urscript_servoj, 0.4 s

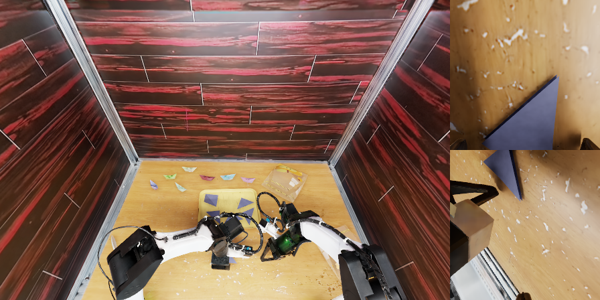R joints 15 91 50 -57 -46 -13, 180 -126 81, -30 67 -68, 31 -61 -73, 0. L joints -53 105 64 -40 3 40, 200 19 20, 3 -16 -99, -100 5 -4, 74. Camera -57 -1 888, 70 4 -71, 4 -100 -1
servoj([0.2615, 1.5804, 0.8744, -0.9865, -0.8071, -0.2238]) # right
rq_move(255) # right
servoj([-0.9307, 1.8313, 1.1206, -0.7021, 0.0598, 0.6907]) # left
rq_move(44) # left

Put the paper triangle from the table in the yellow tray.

servoj([-0.9242, 1.8409, 1.1399, -0.6974, 0.0745, 0.7081]) # left
rq_move(43) # left
